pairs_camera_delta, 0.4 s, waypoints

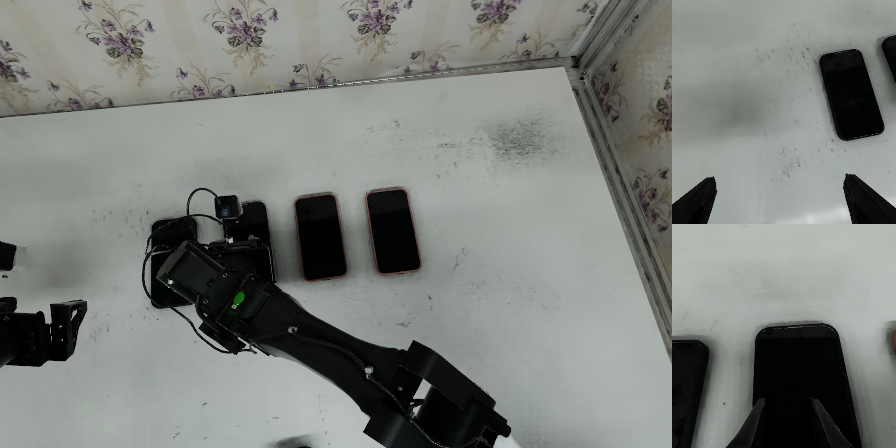R -157 31 781, -12 -43 89, 99 -10 9, 32. L -387 111 633, 3 -25 97, 100 5 -2, 92. Camera 761, 0 -37 -93

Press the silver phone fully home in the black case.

R: position x=+10 y=+5 z=-11 rotation rx=-7.1 ry=+2.9 rz=-3.2 grip=-1 | L: position x=+0 y=+0 z=+0 rotation rx=+0.0 ry=+0.0 rz=+0.0 grip=+1
